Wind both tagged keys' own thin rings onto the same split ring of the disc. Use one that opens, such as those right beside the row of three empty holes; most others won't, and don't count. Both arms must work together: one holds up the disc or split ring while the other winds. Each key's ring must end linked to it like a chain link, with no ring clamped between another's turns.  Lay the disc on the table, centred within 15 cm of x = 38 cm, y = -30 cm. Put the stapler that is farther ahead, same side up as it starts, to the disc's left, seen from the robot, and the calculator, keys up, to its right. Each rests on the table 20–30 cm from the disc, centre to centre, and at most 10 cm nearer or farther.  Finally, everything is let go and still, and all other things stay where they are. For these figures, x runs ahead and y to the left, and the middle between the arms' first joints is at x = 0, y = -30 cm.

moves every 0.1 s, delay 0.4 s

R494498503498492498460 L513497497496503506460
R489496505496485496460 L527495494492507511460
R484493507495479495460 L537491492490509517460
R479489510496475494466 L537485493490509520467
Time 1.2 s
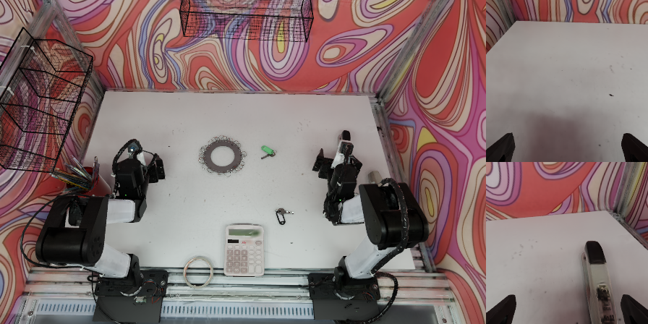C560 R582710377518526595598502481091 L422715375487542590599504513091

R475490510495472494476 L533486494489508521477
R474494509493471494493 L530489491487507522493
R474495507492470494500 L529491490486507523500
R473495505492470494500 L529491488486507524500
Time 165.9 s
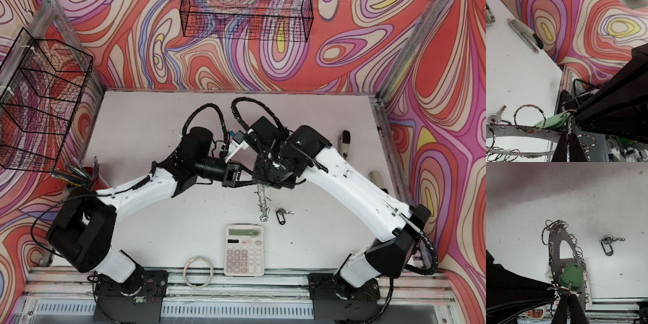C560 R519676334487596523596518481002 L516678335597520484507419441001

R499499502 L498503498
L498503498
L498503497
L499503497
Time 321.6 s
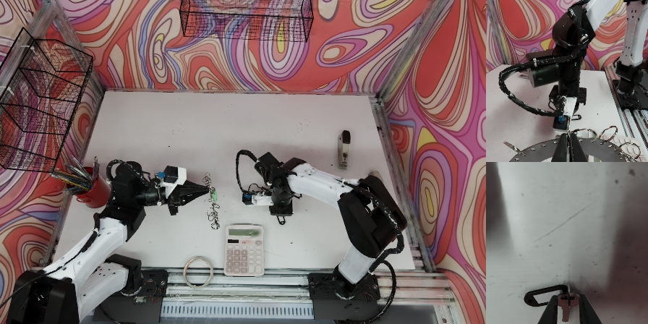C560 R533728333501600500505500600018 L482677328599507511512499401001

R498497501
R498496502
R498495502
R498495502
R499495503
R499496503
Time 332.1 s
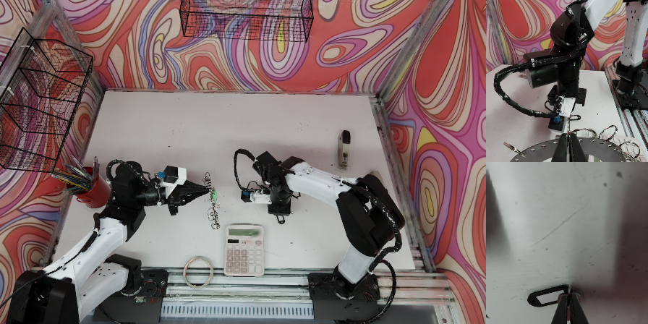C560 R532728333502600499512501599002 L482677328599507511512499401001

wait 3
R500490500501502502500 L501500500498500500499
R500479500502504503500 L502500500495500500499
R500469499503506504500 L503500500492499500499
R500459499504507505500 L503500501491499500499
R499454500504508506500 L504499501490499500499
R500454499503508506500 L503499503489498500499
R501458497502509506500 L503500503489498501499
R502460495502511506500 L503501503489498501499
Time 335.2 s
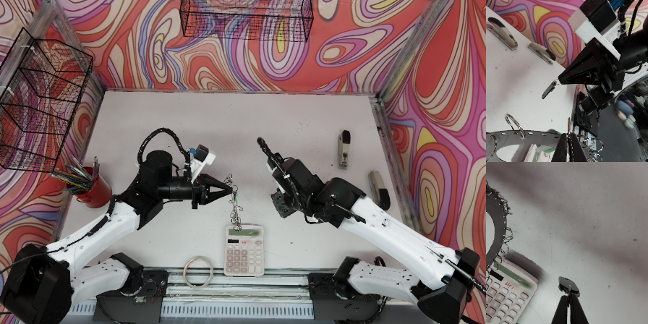C560 R528686329476584549589499545002 L498676327598518503514435426001

R496475510514528517500 L517501507481496502499
R495476510514527516500 L517501507482496501499
R494477510512522514500 L516502506486496501499
R493475510511518513500 L515504506489496501499
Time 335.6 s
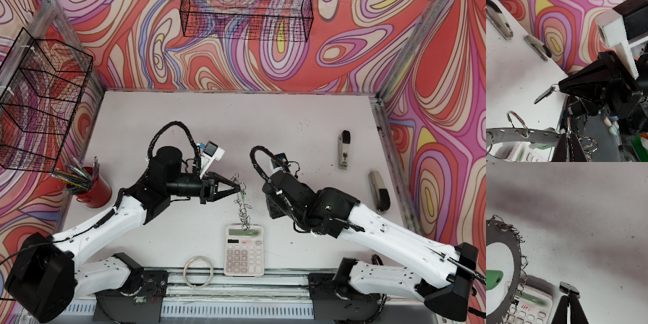C560 R525683328479577560596505527002 L503675328598519501515424436001

R494474509510514512500 L513501506493497500499
R494476508508510509500 L512500507496497499499
R493479507507507507500 L512499507499497499499
R493481506506505505500 L513498507500497499499
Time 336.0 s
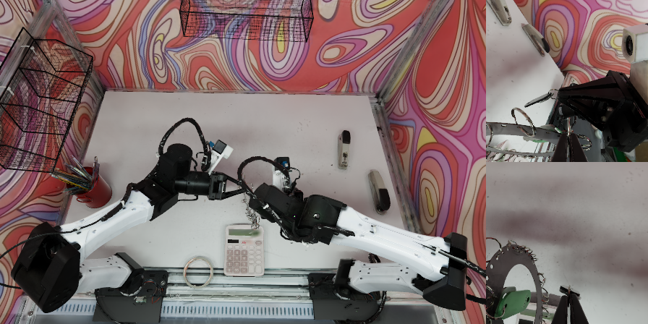C560 R522682329486570570599512508002 L508676328598521499518416449001

R494483505506504504500 L513497507501497498499
R497484504505503503500 L510496508501497498499
R499484504505503503500 L506496508502497498499
R501484505505503503500 L505496507502498498499
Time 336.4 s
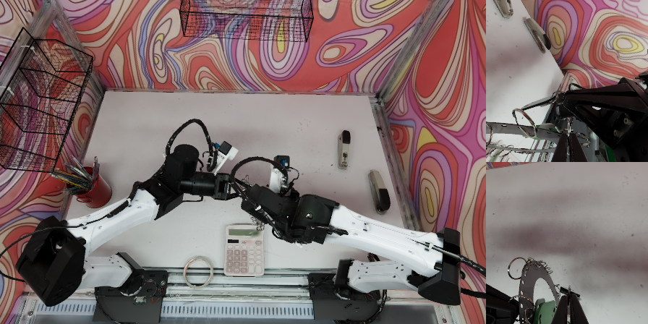C560 R520679330487567573599517501002 L511677328597523498519413454001

R502485505505503503500 L504496506502498498499
R502485504505502503500 L504496506502498498499
R502485504505502503500 L504496506
R501487504505502503500 L503497505
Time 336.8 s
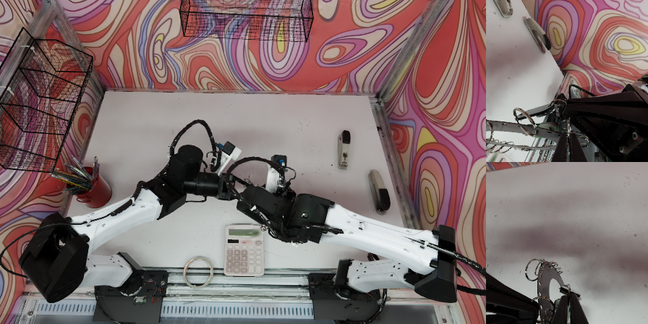C560 R518679330487567573598518501002 L512677328597523498520413455001

R501489502504501502500 L502497503
R501492501502501502500 L501498502
R500494501
R500497500
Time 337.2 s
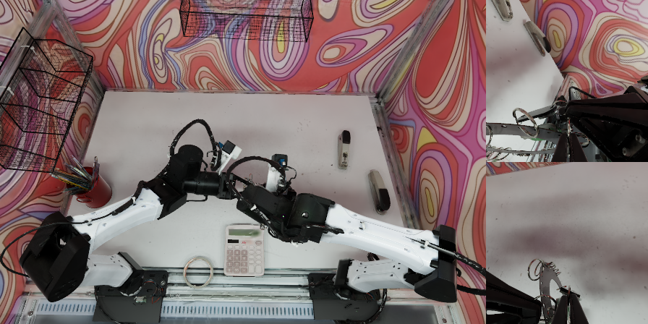C560 R518677331488565575598518500002 L513677329598522500519413454001

hold
hold
hold
hold
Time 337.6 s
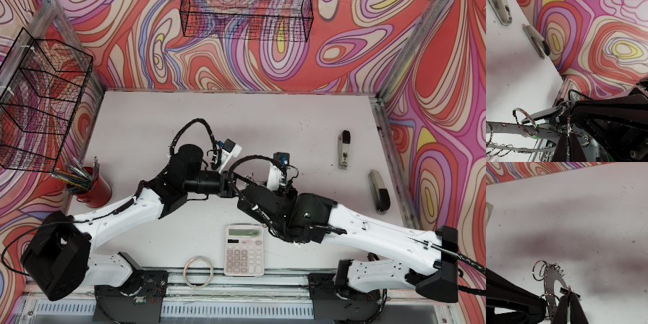C560 R518675331488563577598520499002 L513676329598521501519413454001

hold
hold
hold
hold
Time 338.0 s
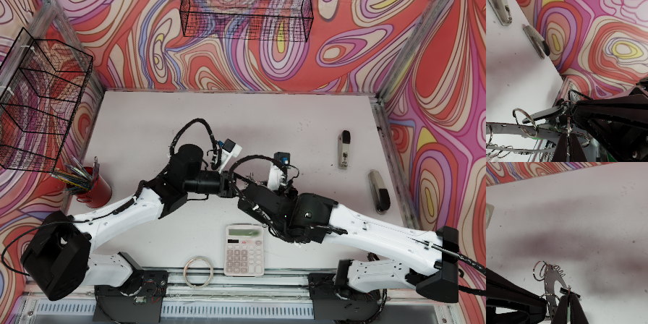C560 R518674331488563577598520499002 L513676330598521501519413454001

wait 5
R499501500 L500501499501500501499
R498501500500499501500 L500501499502501501499
R497501500 L500501500504501501499
R495501500500499502500 L500501501505501501499
R495501500 L500500501506501500499
R494501500499498503500 L500500501506501500499
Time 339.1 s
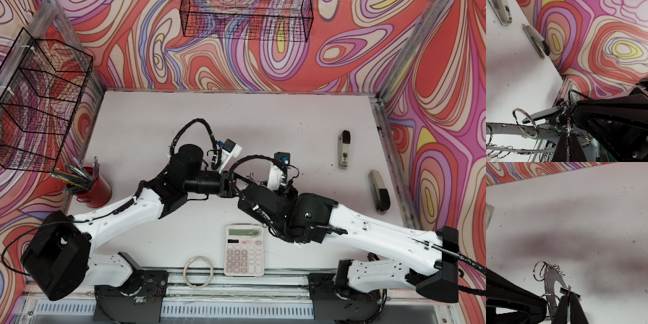C560 R518674331488563577598520499002 L514676329598521501519413454001

R494501499499498503500 L499500501506501500499
R493501499499498503500 L499500501507501501499
R495501499 L500500501505500500499
R495501500 L500500501504500500499
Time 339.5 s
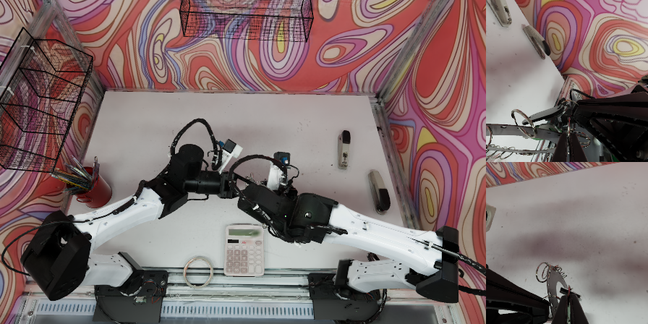C560 R518674331487562577598521499002 L514676329598521500519415451001

R496501500
R496501500
R496501500
R496501500
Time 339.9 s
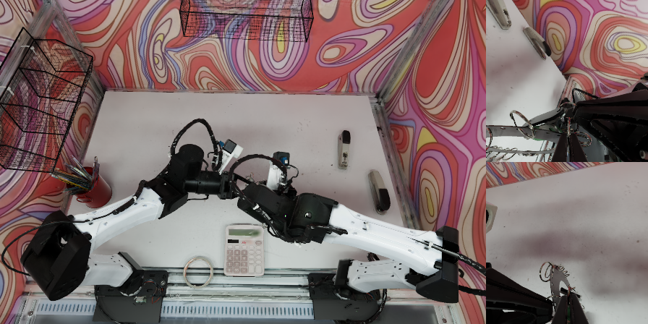C560 R517674331486563577597522500002 L514676329598522500519417447001

R496501499
R496501499
R496501499
R496501499
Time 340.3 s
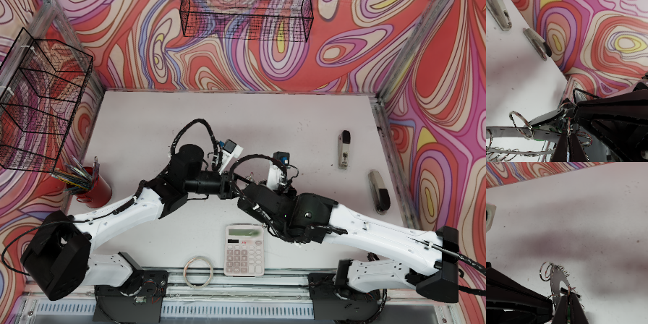C560 R517674331486562577597523500002 L514677330598522501519418446001

R496501499
R497501499
R497500499
R497500499
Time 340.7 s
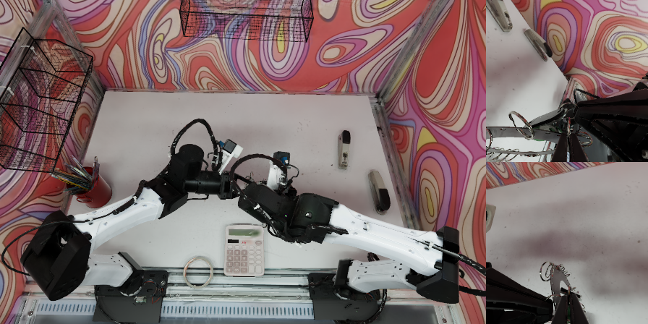C560 R517674331485562577597523500002 L514677330598522501519418445001

R497500499
R497500499
R497500499
R497500499
R497500499
R498500499
R498500500
R498500499
R497500499 L499501501501500500499
R497500500 L499502502502499501499
R497500500 L499502503502499501499
R497500500 L499503504503498502499
R496500499499499502500 L498504505504497503499
R496500499 L498505507505497503499
R496500499 L498506508505496503499
R497499500 L498506508505496504499
R497498500 L498506506504497503499
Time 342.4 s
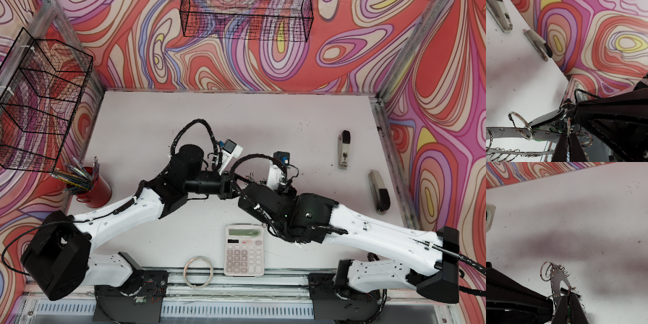C560 R517674331485562577597523500002 L513677330598522502519419444001

R498496501 L498507504502497503499
R500495502 L498507503500498503499
R500495502 L498507502499498503499
R500495502 L498507502499498503499
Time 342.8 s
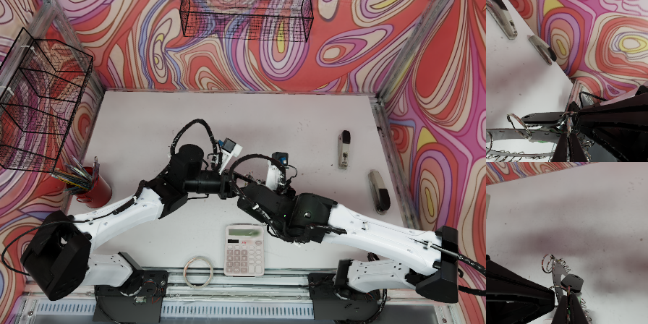C560 R516675331484564575597523501002 L513677331597522505521423440001

R500496502 L498507502499498503499
R500496502 L498507502499498503499
R500496502 L498507502499498503499
R500496502 L498507501498498503499
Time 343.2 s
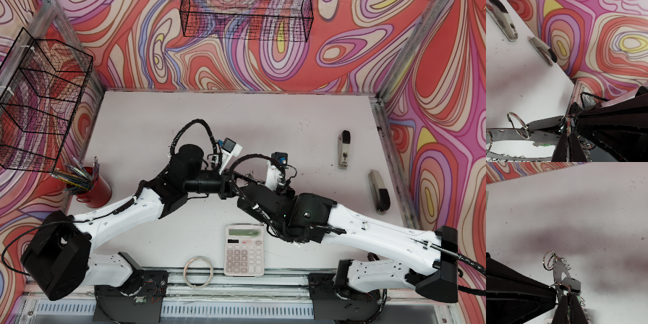C560 R516675331484564575597523501002 L513677332597522505521424439001

R500496501 L498506501498498503499
R500497501 L498507501497498503499
R500497501 L499507501497499503499
R500498500 L499507501497499503499
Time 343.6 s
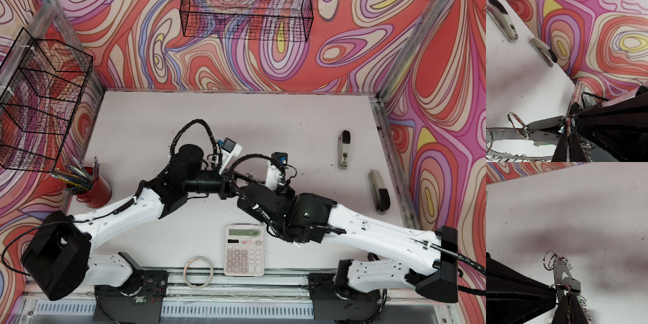C560 R516675331484564575597523501002 L513677332597522505521424438001

R500498500 L499507501497499502499
R500498500 L499507501497499502499
R500498500 L499507501497499502499
R500498500 L499507501497499502499
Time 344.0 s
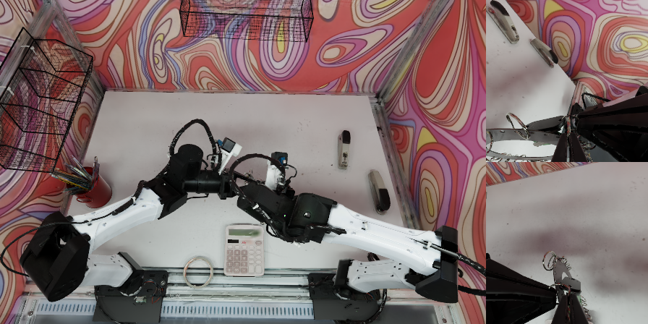C560 R516675331484563575597524501002 L513676332597522506521425438001

R500498500 L499507501497499502499
R500498500 L499507500498499502499
R500498500 L499506500498499502499
R500498500 L499506501498499502499
R502498500501500499500 L500506500498500501499
R504499501 L500505499
